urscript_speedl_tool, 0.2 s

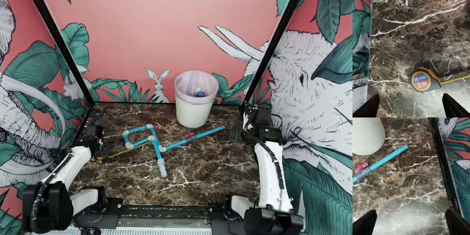R 315 618 426, 10 83 55, 98 0 -18, 92. L -404 774 431, -34 85 40, 94 35 7, 84. Camera 882, 2 76 65, 100 -2 0

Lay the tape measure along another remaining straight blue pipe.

speedl(in_tool([0.000, 0.000, 0.000, 0.00, 0.00, 0.00]), a=5) # right
rq_move(1) # right
speedl(in_tool([-0.001, 0.014, 0.026, -0.64, -0.30, 1.28]), a=5) # left
rq_move(23) # left
